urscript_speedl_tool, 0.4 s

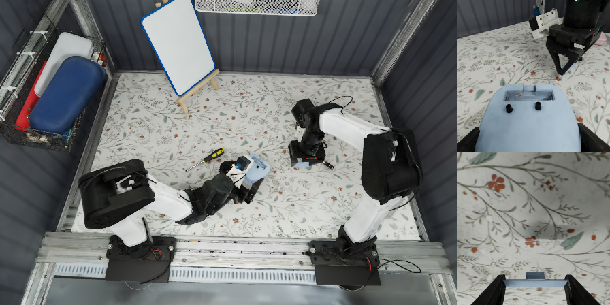R 256 829 448, 0 100 -5, 100 1 5, 54. L 70 782 386, 64 32 70, 74 0 -68, 88. Camera 885, 1 86 51, 100 -1 0

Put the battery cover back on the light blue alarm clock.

speedl(in_tool([-0.007, -0.070, -0.124, 0.12, -0.11, 0.49]), a=5) # right
rq_move(114) # right
speedl(in_tool([0.000, 0.000, 0.000, 0.00, 0.00, 0.00]), a=5) # left
rq_move(126) # left
